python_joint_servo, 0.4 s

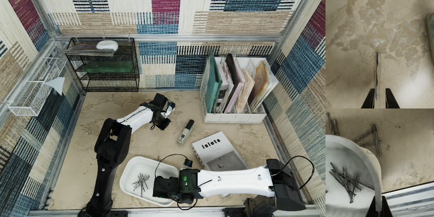R joints 83 95 70 -61 17 103, 90 -4 99, 28 4 -96, -34 -93 -13, 5. L joints -28 125 97 -37 7 15, 446 41 44, 29 -30 -91, -70 -71 1, 16. Camera -112 62 886, 62 -2 -78, -2 -100 0
right.servo_j([1.443, 1.659, 1.228, -1.061, 0.294, 1.793])
right.gripper.move(0.005)
left.servo_j([-0.493, 2.189, 1.697, -0.646, 0.115, 0.258])
left.gripper.move(0.016)

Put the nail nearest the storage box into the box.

right.gripper.move(0.000)
left.servo_j([-0.485, 2.218, 1.670, -0.592, 0.115, 0.266])
left.gripper.move(0.017)
